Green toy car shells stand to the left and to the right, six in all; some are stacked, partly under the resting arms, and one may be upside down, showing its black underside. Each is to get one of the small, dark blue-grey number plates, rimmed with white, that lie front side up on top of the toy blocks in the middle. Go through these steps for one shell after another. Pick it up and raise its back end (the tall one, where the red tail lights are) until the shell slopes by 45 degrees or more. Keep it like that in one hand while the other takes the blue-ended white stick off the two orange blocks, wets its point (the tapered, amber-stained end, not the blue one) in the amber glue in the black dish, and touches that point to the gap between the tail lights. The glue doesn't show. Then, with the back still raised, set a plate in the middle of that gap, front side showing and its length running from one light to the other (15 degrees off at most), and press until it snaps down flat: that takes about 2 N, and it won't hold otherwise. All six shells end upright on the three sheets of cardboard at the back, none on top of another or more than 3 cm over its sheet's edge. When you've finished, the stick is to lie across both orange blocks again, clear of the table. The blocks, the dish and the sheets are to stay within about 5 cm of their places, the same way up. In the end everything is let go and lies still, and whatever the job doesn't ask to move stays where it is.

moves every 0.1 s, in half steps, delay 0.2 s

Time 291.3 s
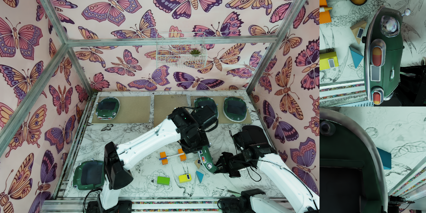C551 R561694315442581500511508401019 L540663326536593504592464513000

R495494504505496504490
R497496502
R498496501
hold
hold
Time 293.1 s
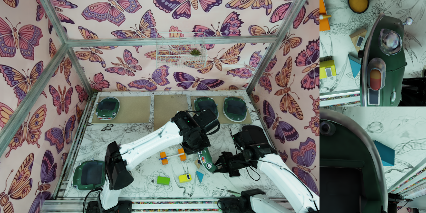C551 R560693315440580501514511402019 L542668328534594509592465515000

L512526506
L511526504
L510522503
L507518502
L506516501
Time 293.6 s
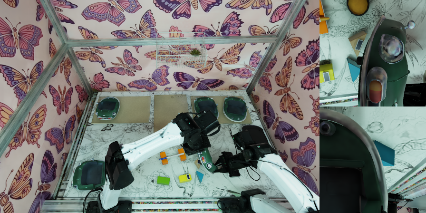C551 R560693315440580501514511402019 L543671328534593509592465516000

L504514502
L503512500
L503512500
L501508502
L501506502
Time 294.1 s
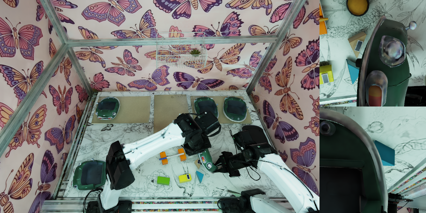C551 R561693315440580501513511402019 L543672328534594510592465516000

L501506502
L500504500
hold
R496498501
R496498501
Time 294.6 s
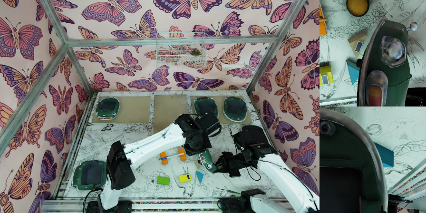C551 R561693315441581501513511401019 L544672328533594510593465516000

R496498501 L500502497
R497498502 L502502496
R497498502 L502502493
R497498502 L506502491
R496498501 L506502488
L507502487
R497498502 L508502484
L509502483
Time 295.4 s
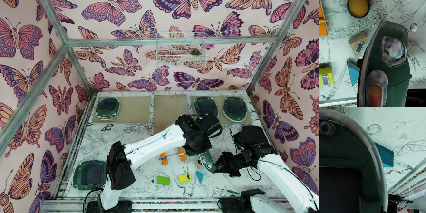C551 R561693315441581501513511401019 L544672328532594512593466516000

R497498502 L509502483
R497498502 L509502483494504499500
L509500483494504499500
L509502483494504499500
L508502484494504499500
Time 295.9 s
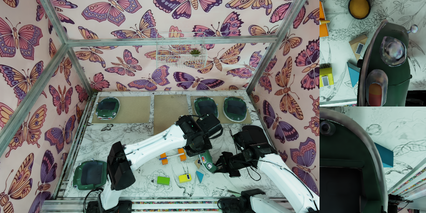C551 R561693315441581501513510401019 L544672328531594513593467517000

L507502487496504498500
L504502489496502498500
L504502492
L502502493
L502502496
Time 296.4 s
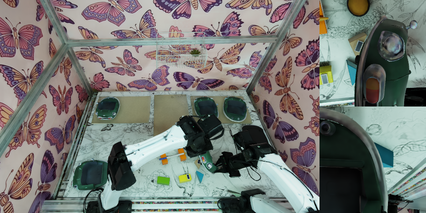C551 R561693315441581501513510401019 L544672327532594512593467516000

hold
hold
hold
hold
hold
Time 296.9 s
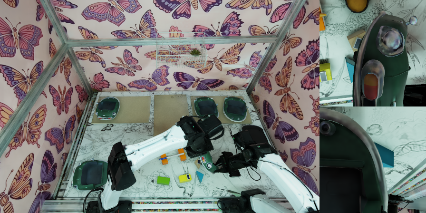C551 R561693315441581501513511401019 L545672326533594511593466516000

L496496501
L491490502
L487490510
L485490514
L485490517
L486494518
L487500520
L490504520
L492510519
L493510518
L493510518
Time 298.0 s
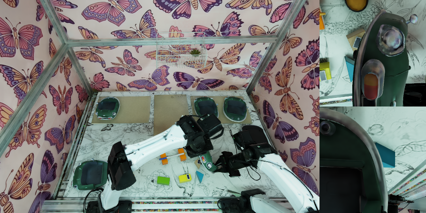C551 R561693316441581501513511401019 L545672326533594510593466516000

L492506519
L492506519
L492506519
L492506516
L493506513
L493506513
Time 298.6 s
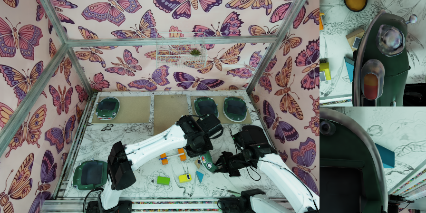C551 R561693315441581501512510401019 L545673327534594509592465516000

L493504513
L494504512
L494504512
L494502512
L494502512
L494504512
L494504512
L494504512
L494504512
L494502512
L496498505
L499494498
L498490497
L493484498
L492478496
L490474497
L483470498
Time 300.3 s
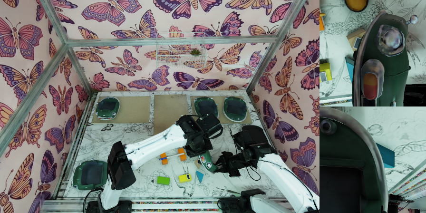C551 R561693315440580501513511401019 L544673327533594509593466516000

R503502500 L479466499
R506504501 L467460503503498500532
R506504501 L454452505503498500532
R507504502 L458454507503498500522
R511510501497504492490 L458458504
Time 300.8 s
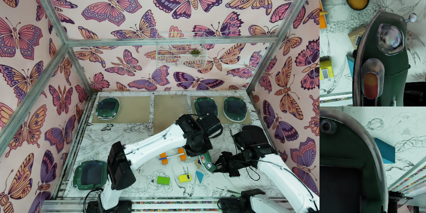C551 R560692315438578501514512402019 L544671326533594508593466515020

R514516499496506491490 L464464505
R516516498494506489490 L465464504505498504500
R513516497494506489490 L465464504505498504500
R512516496494504489490 L465464504505496504500
R513516497494504489490 L467464503504496502500
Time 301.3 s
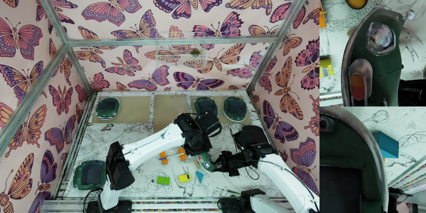C551 R559691316436577502514514402019 L543670326534594507593465515031

R515516496493506490490 L471468505506496501500
R512514493494504492490 L488472507508498497500
R508512491494502495490 L504480509508500494500
R506510491494502495490 L513492507505500494500
R504508492493502498490 L515500506
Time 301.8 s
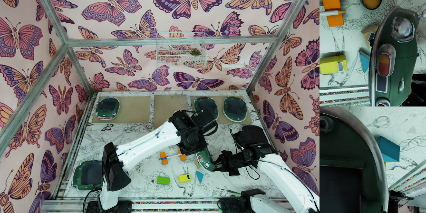C551 R560692316438579503514514402019 L537666326530595508594469516032

R503506490 L514500505
R501506492 L511502504
R501504494 L508502501
R499504496 L506504501
R500502497 L502504499
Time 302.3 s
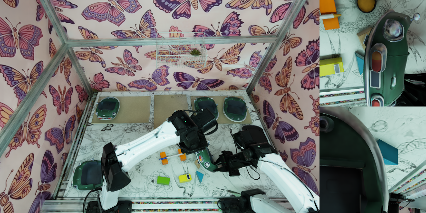C551 R560692316440580502513512402019 L538665326533594510593466515032

L502506499
L500506497
L499506498
L499506498
L499506498
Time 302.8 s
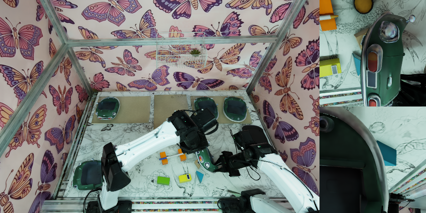C551 R561693316440580502512511401019 L539665327533594510593465515032

L499506498
L499506498
L499506498
L500520503498502494500
L498530507497502487500
L499524508498502484500
L507498515502502476500
L517480515505504471500
L514484512505504474500
L513488510505504476500
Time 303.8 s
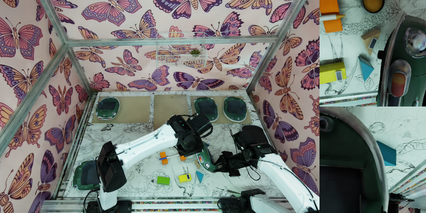C551 R561693316440580502513512401018 L537674327536593507592463517032

L513486510504504482500
L513486507503504485500
L513488507503504488500
L512492506503502490500
L509490506503502490500
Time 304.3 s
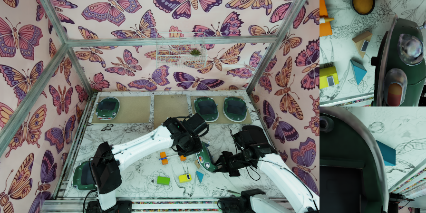C551 R561693316440580501513511401018 L538676328542591507589458515032

L508490507503502490500
R497498502 L506490505502502493500
R497498502 L504488505502502493500
R497498502 L504488505502502493500
R498498504 L504488505502500493500
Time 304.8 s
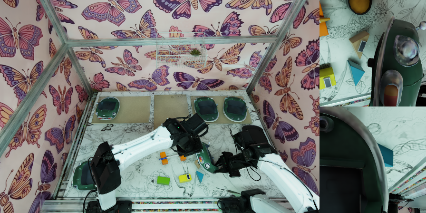C551 R561693315440580501512510401018 L539676328544590507588456515032

R498498504 L504488505
L503490500
L501492502
L500494500
hold
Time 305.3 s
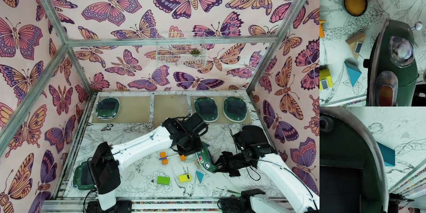C551 R561693316440580501512511401019 L539675329546589507587454514032

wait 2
L497504500
L498510501
L500512500
L500514500
L497514500
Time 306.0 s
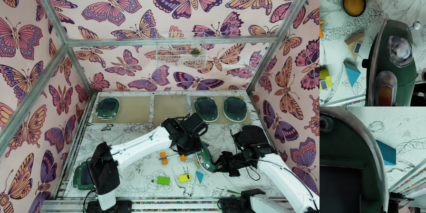C551 R560693316439579501512511401019 L539675329547588508587453514032

L493516498
L493514498
L493514498
L497512500
L497512500
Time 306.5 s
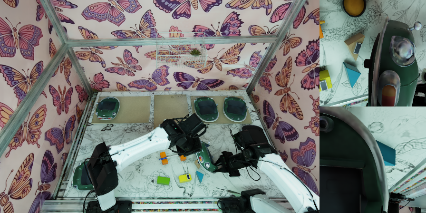C551 R561693316440580501512511401019 L539676329547588508586452514032

L497512500
L497512500
L497510500
L497510500
L499508498
L499508498
L499508498
L499508498
L499508498
L499508498
L499506498
L499506498
L499506498
L500506500
L500506500
L500506500
L500506500
L500504500
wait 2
R498496501
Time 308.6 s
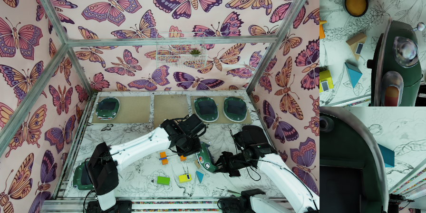C551 R561693315440580501512510401019 L539677329547588508587453515032

R498496501
R498496501 L499502496
R496496501 L500500493
R496496501 L501500489
R497496502 L499502486
R497496502 L499502488
R497496502 L498500491
R495496504 L498500491
R495496504 L498498491
R495496504 L498498491
R495496504 L498498491
R495496504 L497498492
R495496504 L497498492
R495496504 L497498492
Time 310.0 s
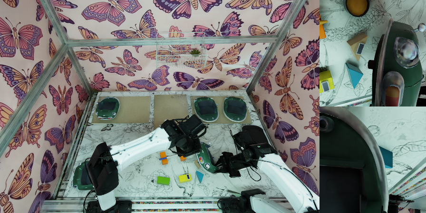C551 R561693315441581501512509401019 L539677329546588508587453515032

R498496504 L498498494
R498496504 L498500494
R498496504 L499500496
R498496504 L501498494
R498496504 L502498496
R498498504
R498498504
R497498502
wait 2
L501500494
L501500492
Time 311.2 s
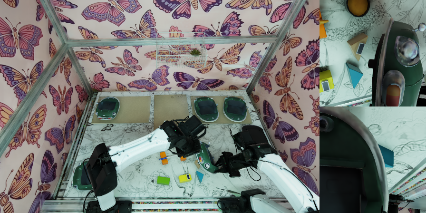C551 R561693315441580501512510401018 L538677328546588509587453515032

L501502489
L501506489
L500508490
L500508493
L501508494
L499508496
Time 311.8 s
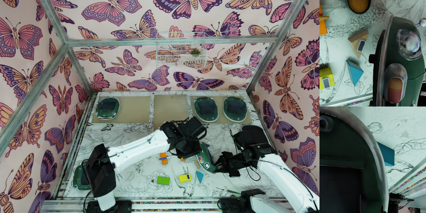C551 R561693315440580501512511401018 L538676327546588509587453515032

L499508496
L499508496
L502506496
L500506497
L500506497
L500506497
